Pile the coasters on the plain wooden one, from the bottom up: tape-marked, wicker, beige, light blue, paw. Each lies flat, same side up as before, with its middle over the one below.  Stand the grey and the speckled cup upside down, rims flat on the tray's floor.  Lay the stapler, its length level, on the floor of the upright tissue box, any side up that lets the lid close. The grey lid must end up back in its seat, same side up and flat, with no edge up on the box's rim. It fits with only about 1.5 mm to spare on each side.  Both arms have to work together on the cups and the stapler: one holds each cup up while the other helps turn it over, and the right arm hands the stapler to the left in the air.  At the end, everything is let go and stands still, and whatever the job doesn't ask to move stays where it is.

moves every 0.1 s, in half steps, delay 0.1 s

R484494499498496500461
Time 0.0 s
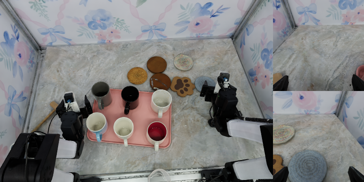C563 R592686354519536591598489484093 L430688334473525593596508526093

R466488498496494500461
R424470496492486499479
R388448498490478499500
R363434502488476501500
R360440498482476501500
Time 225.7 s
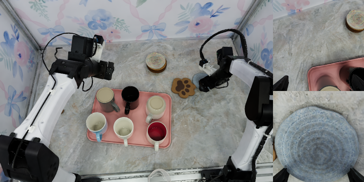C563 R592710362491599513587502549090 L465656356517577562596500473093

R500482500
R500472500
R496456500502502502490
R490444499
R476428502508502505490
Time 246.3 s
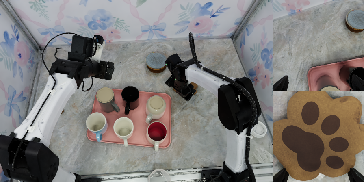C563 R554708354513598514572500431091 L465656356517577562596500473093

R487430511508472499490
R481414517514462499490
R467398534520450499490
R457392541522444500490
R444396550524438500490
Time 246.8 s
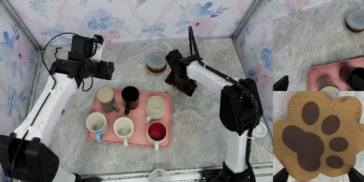C563 R553701356513598517583499444091 L465656356517577562596500473093

R440404552522434500490
R438416554520434497490
R436426555520432497490
R427456563518432495490
R419486562515432493490
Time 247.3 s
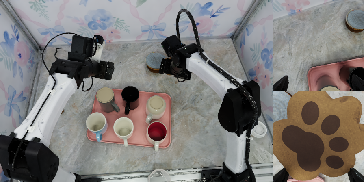C563 R543685368504594534598503479091 L465656356517577562596500473093

R417508564510436495490
R415512562510440499490
R432510551508454503490
R445506542506466504490
R458506529502478506490
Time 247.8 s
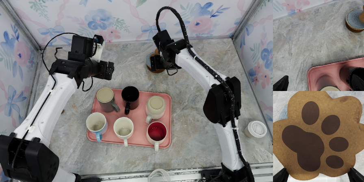C563 R532690381497593537599498513091 L465656356517577562596500473093

R466506520499486508490
R475508510499492508490
R479506507499494508490
R479500509501494508490
R477496508503494508490
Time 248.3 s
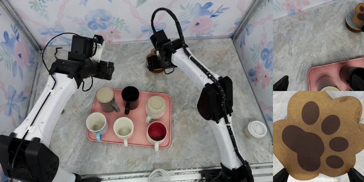C563 R530694383496593536598497517091 L465656356517577562596500473093

R479490509503496508490
R479486507505496510490
R479486507505496510490
R479486507505496508490
R479486507505496508490
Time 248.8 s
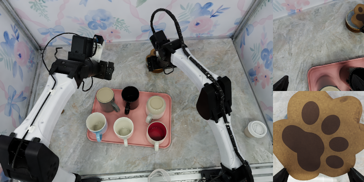C563 R529695383496594535598497518091 L465656356517577562596500473093

R484486505503496508490
R488488505504498506490
R492488503
R494490504
R498490502
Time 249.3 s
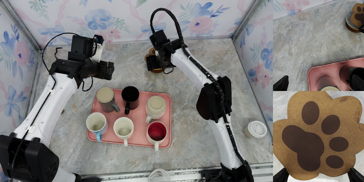C563 R528694384493593536598500519091 L465656356517577562596500473093

R500490502
R500490502
R500490502
R500490502
R500490502
R500492502
R500494500
R502496500
hold
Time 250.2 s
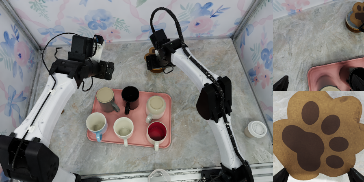C563 R527694384492593537598501519091 L465656356517577562596500473093

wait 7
R500500500
R500502500
R500508500
R502512502
R502518502
R502524502
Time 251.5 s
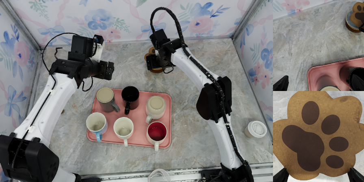C563 R527694384492593537598501519091 L465656356517577562596500473093

R502528500
R502526502
R500522502
R500518502
R500518500
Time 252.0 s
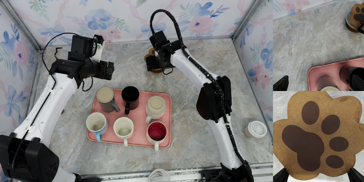C563 R527696385492593537598501519091 L465656356517577562596500473093

R502516500
R500514498500500500514
R500514498
R502510498
hold
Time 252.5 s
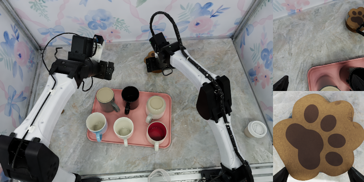C563 R527698384492593536598501519092 L465656356517577562596500473093

R500496502
R500496500
R500496498
R500496498
R500496500
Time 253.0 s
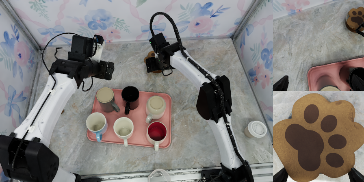C563 R527699384492593537598501519092 L465656356517577562596500473093

hold
hold
R500498496
R503496492
R503494484
R504490478
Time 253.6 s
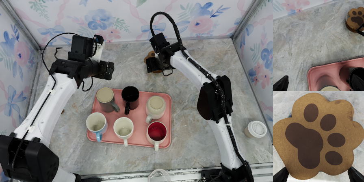C563 R528698384492593537598501519092 L465656356517577562596500473093

R504482474
R504476472
R500466470
R498462468
R498468474
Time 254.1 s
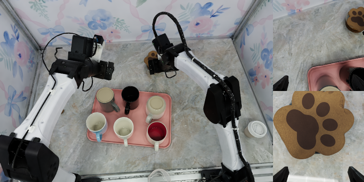C563 R530693378492593537598501520092 L465656356517577562596500473093

R499480480
R511494481
R522504476
R549498463496500498500
R567484461
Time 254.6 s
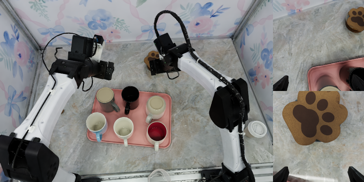C563 R531688373492593537598501520092 L465656356517577562596500473093

R585472458504498502500
R591464463508498505500
R585468462508494505500
R577476462506492504500
R552488472504492502500
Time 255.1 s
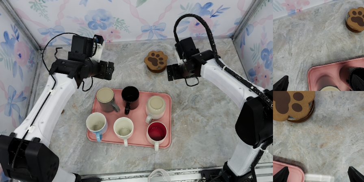C563 R551681362493592539598500518092 L465656356517577562596500473093

R536498481502492502500
R511506493500492502500
R500514498498494502500
R496516502496496502500
R496516502
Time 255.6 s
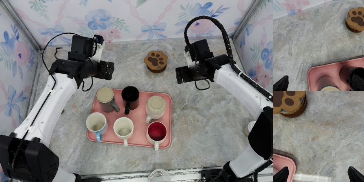C563 R557678359492591542598499521092 L465656356517577562596500473093

R496516502
R496516502
R498516502
R498516502
R498516502
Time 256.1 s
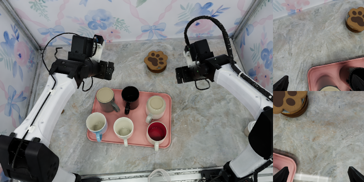C563 R557678359490591541598500522092 L465656356517577562596500473093

R498516502
R500514500
R500508500
hold
hold
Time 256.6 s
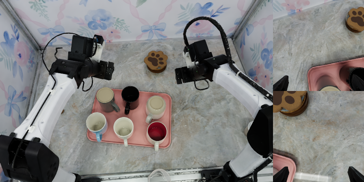C563 R557680359491591540598501522092 L465656356517577562596500473093

hold
hold
hold
hold
hold
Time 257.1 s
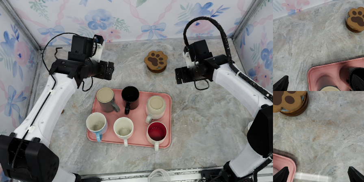C563 R557680359491591540598501522092 L465656356517577562596500473093

hold
hold
hold
hold
hold
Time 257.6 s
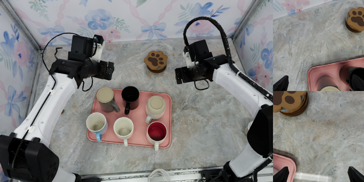C563 R557680359491591540598501522092 L465656356517577562596500473093

done
